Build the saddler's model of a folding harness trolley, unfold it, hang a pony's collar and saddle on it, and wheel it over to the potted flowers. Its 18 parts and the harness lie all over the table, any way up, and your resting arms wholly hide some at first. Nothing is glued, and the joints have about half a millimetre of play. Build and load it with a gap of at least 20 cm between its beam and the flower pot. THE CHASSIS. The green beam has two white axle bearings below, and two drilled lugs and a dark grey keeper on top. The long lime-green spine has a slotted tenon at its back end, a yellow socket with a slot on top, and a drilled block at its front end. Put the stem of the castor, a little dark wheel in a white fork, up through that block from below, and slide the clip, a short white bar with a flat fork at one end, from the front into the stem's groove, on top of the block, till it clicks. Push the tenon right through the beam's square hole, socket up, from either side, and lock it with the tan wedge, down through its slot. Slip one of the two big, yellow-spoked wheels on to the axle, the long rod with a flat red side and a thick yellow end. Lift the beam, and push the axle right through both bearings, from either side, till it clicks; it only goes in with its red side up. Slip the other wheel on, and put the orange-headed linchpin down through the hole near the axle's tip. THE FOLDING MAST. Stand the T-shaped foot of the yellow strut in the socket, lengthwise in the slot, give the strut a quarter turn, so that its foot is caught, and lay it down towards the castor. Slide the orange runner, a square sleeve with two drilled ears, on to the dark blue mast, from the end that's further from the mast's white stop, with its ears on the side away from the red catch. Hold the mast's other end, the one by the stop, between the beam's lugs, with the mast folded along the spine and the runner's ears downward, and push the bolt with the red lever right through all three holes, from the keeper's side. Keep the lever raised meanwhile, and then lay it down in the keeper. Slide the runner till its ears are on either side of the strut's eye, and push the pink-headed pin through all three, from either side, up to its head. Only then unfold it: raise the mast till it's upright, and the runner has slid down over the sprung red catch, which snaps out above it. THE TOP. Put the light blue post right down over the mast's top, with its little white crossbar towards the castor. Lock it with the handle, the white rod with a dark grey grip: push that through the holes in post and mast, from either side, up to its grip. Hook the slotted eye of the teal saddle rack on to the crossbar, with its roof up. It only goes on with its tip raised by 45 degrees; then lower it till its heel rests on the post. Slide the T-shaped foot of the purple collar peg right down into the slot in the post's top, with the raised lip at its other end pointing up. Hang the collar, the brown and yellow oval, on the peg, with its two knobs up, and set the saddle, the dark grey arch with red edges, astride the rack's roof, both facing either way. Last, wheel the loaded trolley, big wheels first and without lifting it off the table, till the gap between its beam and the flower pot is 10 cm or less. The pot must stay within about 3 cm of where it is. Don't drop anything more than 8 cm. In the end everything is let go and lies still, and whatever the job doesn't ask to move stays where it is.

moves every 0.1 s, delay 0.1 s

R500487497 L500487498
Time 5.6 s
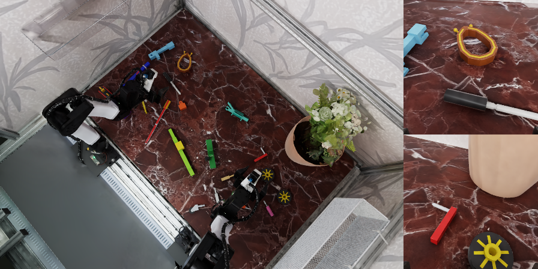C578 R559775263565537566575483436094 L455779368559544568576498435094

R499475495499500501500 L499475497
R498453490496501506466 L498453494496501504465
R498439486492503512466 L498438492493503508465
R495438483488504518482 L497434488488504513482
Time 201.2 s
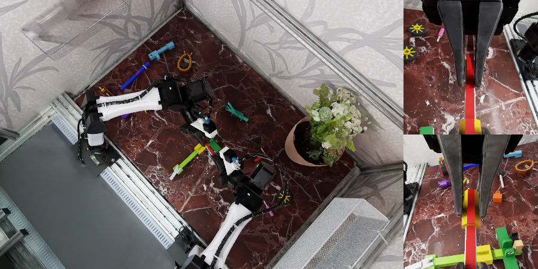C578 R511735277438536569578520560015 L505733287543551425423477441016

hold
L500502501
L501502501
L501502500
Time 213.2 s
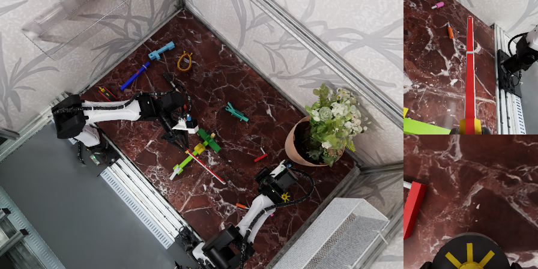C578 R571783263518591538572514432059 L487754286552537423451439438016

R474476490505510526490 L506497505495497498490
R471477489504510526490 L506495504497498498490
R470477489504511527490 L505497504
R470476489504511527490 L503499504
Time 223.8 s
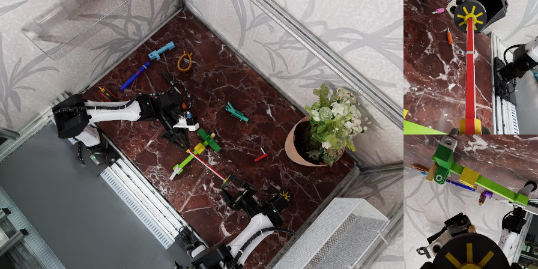C578 R525757255442543570438532429059 L488754286555532422453434441016

R495500504
R494499505
R495499506
R495499506
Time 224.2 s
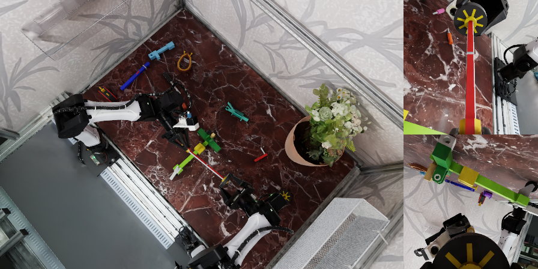C578 R523757256442543569438533428059 L488754287555531423453435440016

R495499506
R495499506
R495498506
R495498506
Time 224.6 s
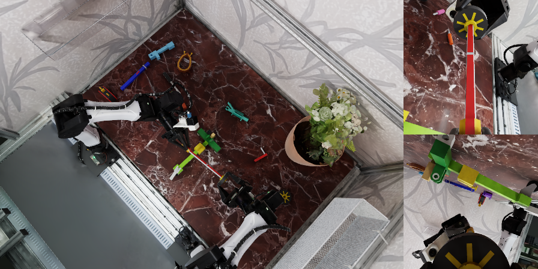C578 R521757258442544569439533428059 L488754287555531423453435440016

R495498506
R495498506
R495498507
R495498507
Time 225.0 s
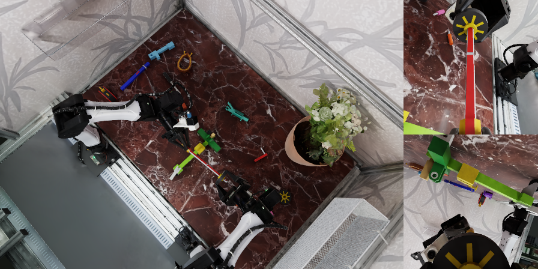C578 R520756260442544569438532428059 L488754287555531423453435440016

R495498507
R495498507
R495497507
R495497507
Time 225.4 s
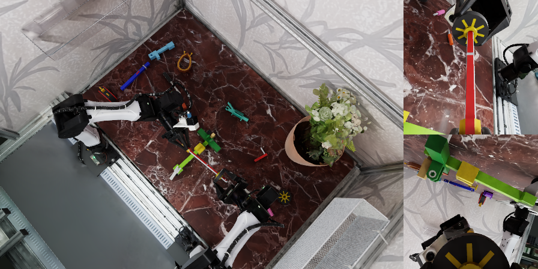C578 R518756261442544569438532428059 L488754287555531423453435440016

R497497505
R499498504
R501498503
R502498502
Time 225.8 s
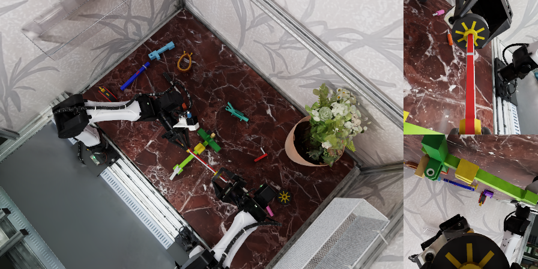C578 R516756262442544569438531428059 L488754287555531423453435440016

R502498502
R502498502
R502498502
R502498502
R502498502
R501498502
R501498502
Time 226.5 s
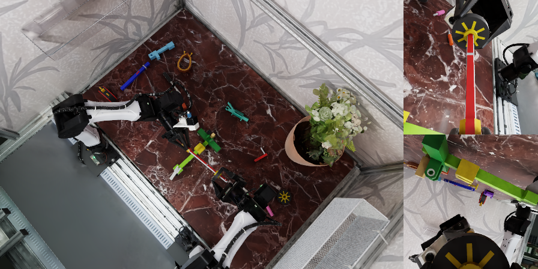C578 R516756262442544569438531428059 L488754287555531423453436440016

R501498501
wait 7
R499500501
R499501501
R498501501
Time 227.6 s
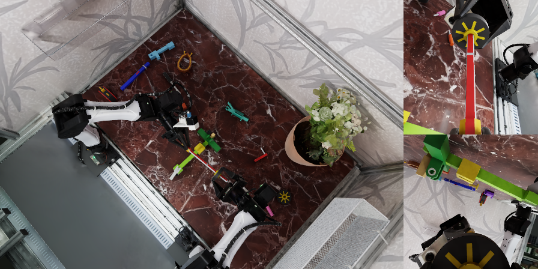C578 R516756263442543569438532428059 L488754287556531423453436440016

R497502501
R495502502
R493502503
R492501504
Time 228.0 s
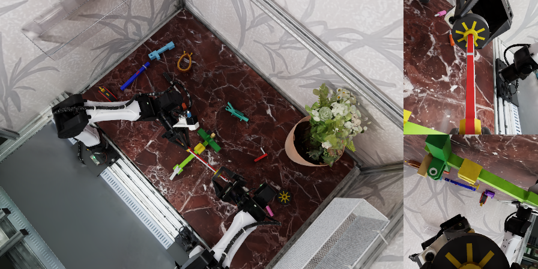C578 R516756263443543570438533429059 L488754287556532423453436439016

R491500504
R492500505
R492501505
R493501505
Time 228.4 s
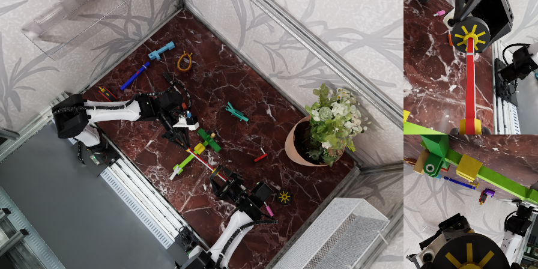C578 R514756265442542569438533428059 L488754287555531423453435440016

R494501505
R494501505
R494501505
R493501505
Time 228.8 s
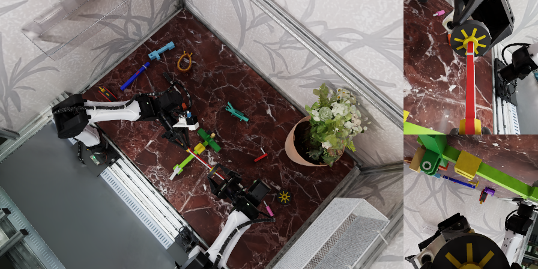C578 R512756266441542569438532428059 L488754287555531423453435440016

R493501506
R493501506
R494501506500501499490
R494501506
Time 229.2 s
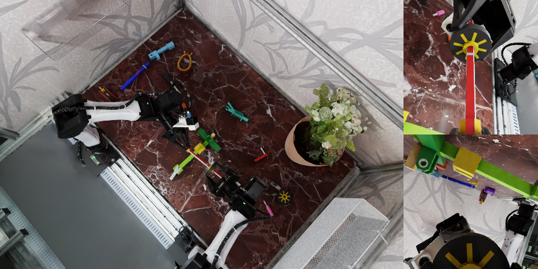C578 R510756268441542569438531428059 L488754287555531423453435440016

R494501506
R496500504
R497500503
R498499502
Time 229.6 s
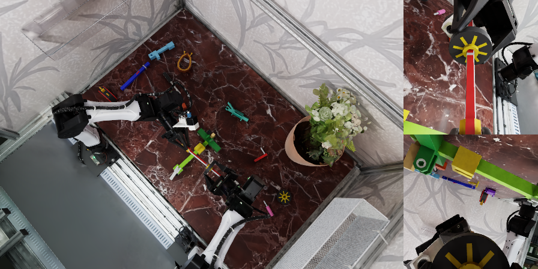C578 R509756269442543569437531428059 L488754287555532423453435440016

R498499502
R499499502
R498499502
R499499502
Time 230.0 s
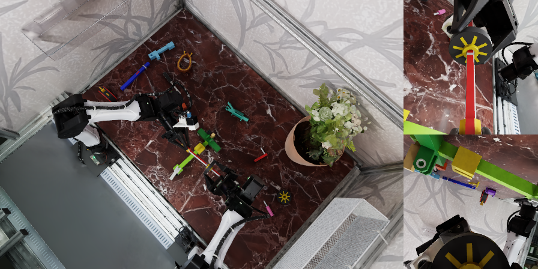C578 R509756269442543569437531428059 L488754287555532423453435440016

hold
hold
hold
hold
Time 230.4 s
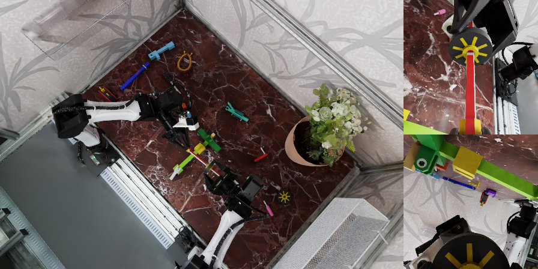C578 R508756269443543569438532429059 L488754287555532423454435440016

hold
hold
R500500500501500500522
R500500500501500500522
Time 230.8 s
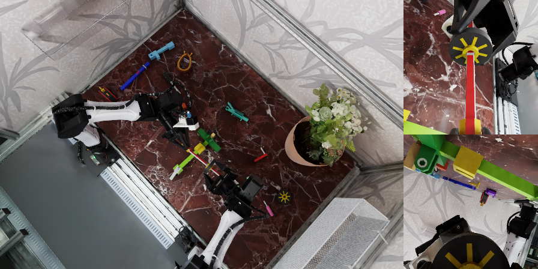C578 R508756269443543570438532429059 L488754287556532423453435440016

R500500500501500500520
R502504499 L499499499
R503507498497501500500 L499498498
R503507498497501500500 L499498498
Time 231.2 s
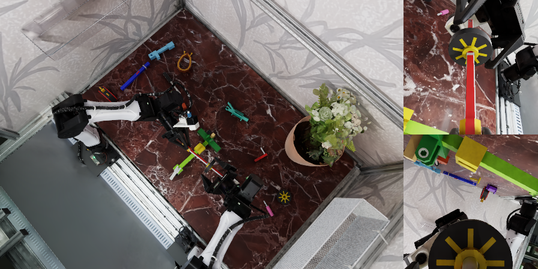C578 R508754270441541570439534429079 L488754287556533424454436438016

R503506499497501500500 L499498498
R503506499497501499500 L499498498
R505505497497501499500 L499498498
R507504496497502499500 L499498498
R508501496
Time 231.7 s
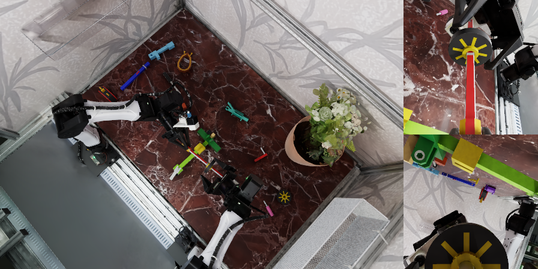C578 R507755269441542569438533428079 L488754287556532424454436439016

R509498496
R508496496
R508495497
R508493497
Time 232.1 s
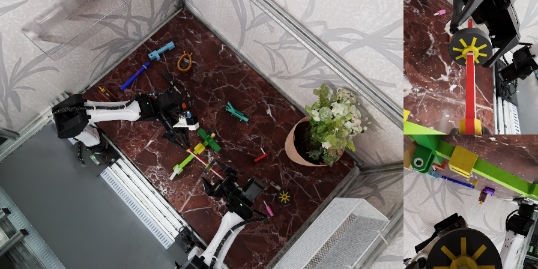C578 R509756267442543569437531428079 L488754287555532423453435440016

R508493497
R508492497
R508492497
R507493497
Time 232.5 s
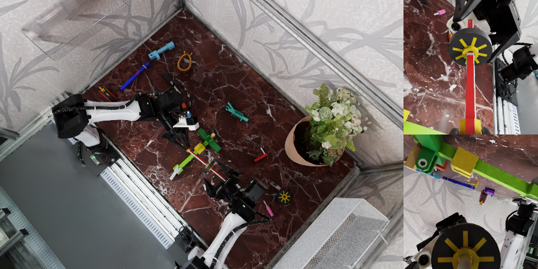C578 R510755265443544569437531429079 L488754287555532423453435440016

R506493496
R505494498
R503493500
R502494501
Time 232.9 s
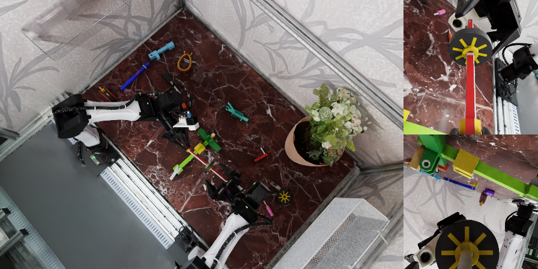C578 R512754264443544569438532429079 L488754287555532423453435440016

R503494502
R503494502
R503494503
R502494502
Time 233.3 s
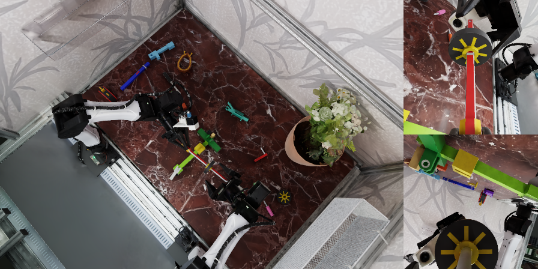C578 R512754264443544569438532428079 L488754287555532423453435440016

R501496501
R500498501
hold
hold
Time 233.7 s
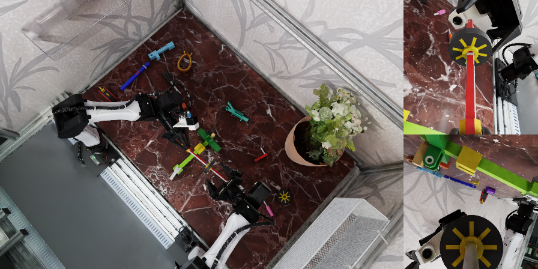C578 R512753264443543570438533429079 L488754287555532423453435440016

hold
L500501513500500502490
L500501525499500504490
L496504537499500505490
L489506541498500504490
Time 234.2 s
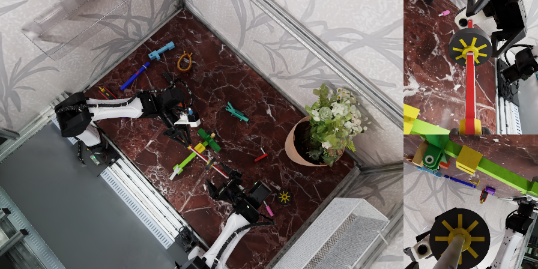C578 R512753264443543570438533429079 L490754292556533424455435439016

L482509537497501504490
R501499499501499499500 L477511534497502502490
R502498498503498496500 L475510532497501500490
R502498498505496494500 L473508531497501498490
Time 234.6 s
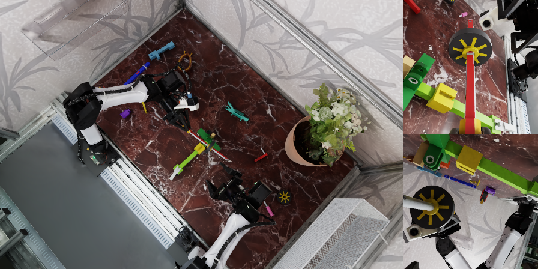C578 R513753265443543570438533429079 L488758308558534426459434437016

R501498497504497495500 L478503518496502498490
R502499498505495493500 L477502517497501496490
R502499498507494491500 L474503518498500495490
R503498498509493489500 L471504524499498493490
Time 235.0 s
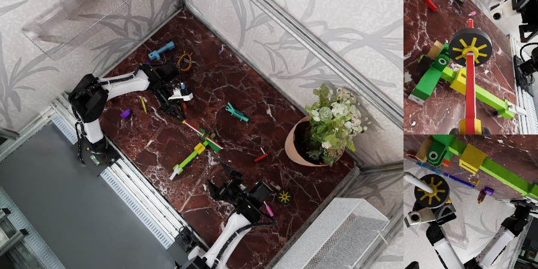C578 R513752264443543570443539428079 L482761318560533428458436436016

R502499497507494491500 L478502519498498495490
R503500498508493490500 L476503516500498493490
R503501499509493489500 L473503515502498491490
R504502500510492487500 L469505519503496490490
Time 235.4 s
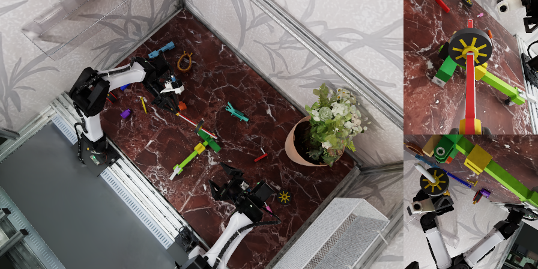C578 R514751264442543569451549428079 L476764327565532432457441431016

R504502500511491486500 L462509520506495489490
R505503501513489484500 L459512514508495489490
R504503501511491486500 L467509504506498491490
R504505501512490485469 L467509499509498491490
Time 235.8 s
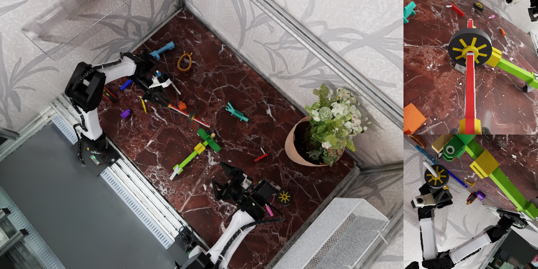C578 R515752265442544569463561430079 L466768337574531440456455422016

R504505502513489483469 L465510498512498490490
R505507504515487481482 L460512494515498490490
R505508505516486480500 L461509495520498489490
R505509505517486479500 L466506489524500490490
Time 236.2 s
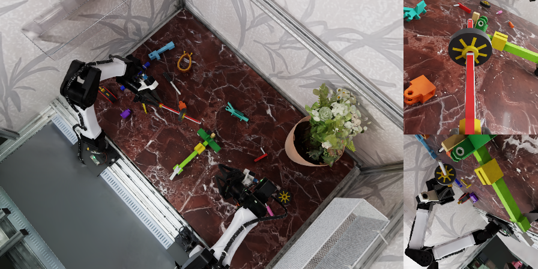C578 R516753266441544568480573435049 L455773339580530448457469415016

R505510505517486479500 L469505485525501492490
R505510506517486478500 L477504484521501494490
R506510507517486478500 L483504486518501496490
R507511508518486477500 L490502489511502498490
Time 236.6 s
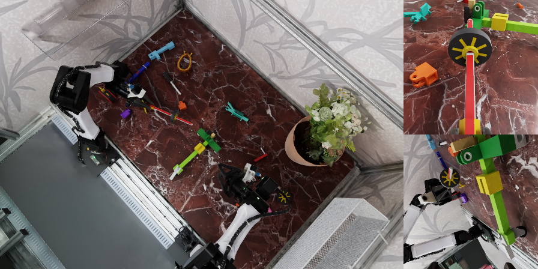C578 R518756268440544567500584445049 L447776337584534457457495410016

R507512508518486477500 L493500491505502500490
R506513508518485477500 L495499492
R506513509518485477500 L494498491
R505513510518485477500 L494498491497500502490
